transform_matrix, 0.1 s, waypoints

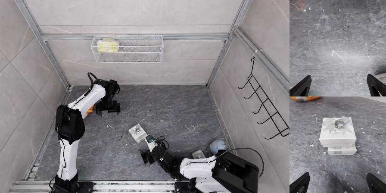R 203 -73 67, 70 49 -51, 58 -82 1, 94. L 389 166 112, -3 8 -100, 15 -99 -9, 94. Camera -129 -57 880, 65 0 -76, 0 -100 0
right matrix: 0.415 0.576 0.705 0.203 0.300 -0.818 0.492 -0.073 0.859 0.007 -0.512 0.067; gripper: 0.094
left matrix: 0.989 0.147 -0.031 0.389 0.149 -0.985 0.082 0.166 -0.018 -0.086 -0.996 0.112; gripper: 0.094

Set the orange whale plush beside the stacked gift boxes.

right matrix: 0.415 0.577 0.704 0.203 0.301 -0.817 0.492 -0.073 0.859 0.008 -0.512 0.067; gripper: 0.095
left matrix: 0.999 -0.026 0.036 0.424 -0.030 -0.994 0.110 0.217 0.033 -0.111 -0.993 0.123; gripper: 0.095
